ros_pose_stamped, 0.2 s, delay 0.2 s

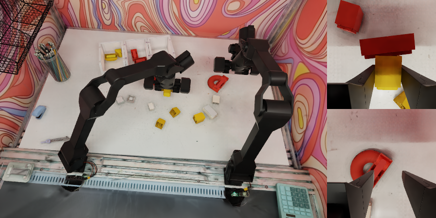R 437 -304 100, 34 0 -94, 0 -100 0, 38. L 337 -23 70, 27 -1 -96, -3 -100 0, 27. Camera -159 -29 811, 47 2 -88, 8 -100 2
right_pose: {position: {x: 0.4375, y: -0.3037, z: 0.0997}, orientation: {x: 0.985, y: -0.001, z: 0.171, w: 0.001}}
right_gripper: {position: 0.0380}
left_pose: {position: {x: 0.3369, y: -0.0230, z: 0.0704}, orientation: {x: 0.991, y: -0.015, z: 0.136, w: 0.003}}
left_gripper: {position: 0.0274}

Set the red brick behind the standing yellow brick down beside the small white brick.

right_pose: {position: {x: 0.4372, y: -0.3014, z: 0.1050}, orientation: {x: 0.985, y: 0.000, z: 0.170, w: -0.001}}
right_gripper: {position: 0.0386}
left_pose: {position: {x: 0.3495, y: -0.0452, z: 0.0825}, orientation: {x: 0.975, y: -0.106, z: 0.181, w: 0.075}}
left_gripper: {position: 0.0000}
